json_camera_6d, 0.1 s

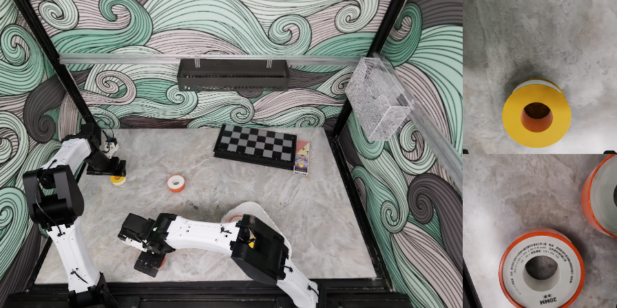R -244 316 805, -33 54 78, 29 -73 62, 91. L -467 77 1003, 1 46 89, 100 6 -4, 84. Camera 888, 1 -64 -77
{"right": {"position": [-0.244, 0.316, 0.805], "rotation": [-0.898, -0.431, -0.086, 0.289, -0.726, 0.624], "gripper": 0.091}, "left": {"position": [-0.467, 0.077, 1.003], "rotation": [0.068, -0.884, 0.463, 0.998, 0.056, -0.039], "gripper": 0.084}}

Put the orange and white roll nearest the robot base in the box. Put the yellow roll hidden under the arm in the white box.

{"right": {"position": [-0.246, 0.321, 0.813], "rotation": [-0.898, -0.432, -0.083, 0.293, -0.728, 0.621], "gripper": 0.092}, "left": {"position": [-0.466, 0.082, 1.012], "rotation": [0.067, -0.884, 0.463, 0.998, 0.057, -0.036], "gripper": 0.085}}
